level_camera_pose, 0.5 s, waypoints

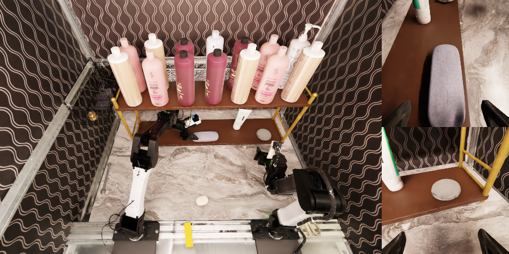R 397 817 486, 18 30 94, 98 7 -21, 92. L 14 812 612, 80 60 3, 5 -2 -100, 88. Camera 907, -1 78 63, 100 2 0
R599704372518530594598507479092 L504703403580560503505498400088

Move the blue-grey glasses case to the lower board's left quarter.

L516715403580560502504499400087
